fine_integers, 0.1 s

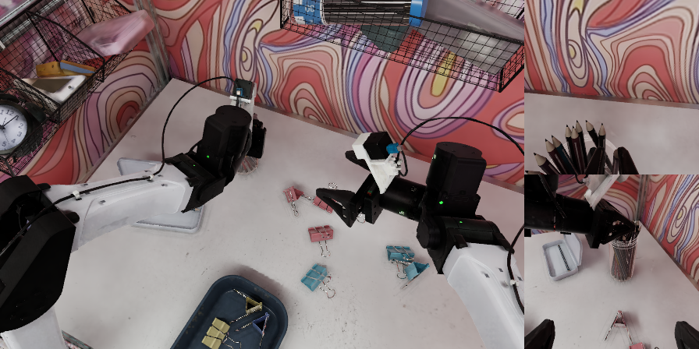R 476 -8 215, 22 92 -32, 97 -24 -2, 93. L 556 203 184, 93 13 -35, 13 -99 -2, 9. Camera 135 -10 722, 48 21 -85, 40 -92 0
47597,-789,21526,-16521,-12787,-11649,9341,55587,20337,18409,-25071,-1508,-17365,921

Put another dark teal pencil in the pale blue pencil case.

47596,-789,21531,-16520,-12783,-11638,9360,51811,19976,20146,-24925,-1584,-17730,840
